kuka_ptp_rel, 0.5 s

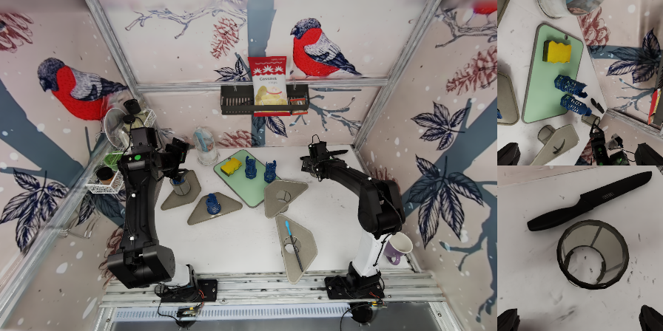R joints 13 109 81 -22 23 22, 496 -259 120, 64 -25 -73, -31 -95 5, 88. L joints 13 82 96 -60 31 -60, 373 298 333, 68 -37 -64, 55 -32 77, 88. Camera -131 70 880, 65 1 -76, -1 -100 -2

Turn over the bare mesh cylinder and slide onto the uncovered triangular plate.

R: PTP_REL {A1 -0.92, A2 1.29, A3 -0.27, A4 1.25, A5 0.23, A6 -0.24}
R: GRIP(88.3)
L: GRIP(88.8)
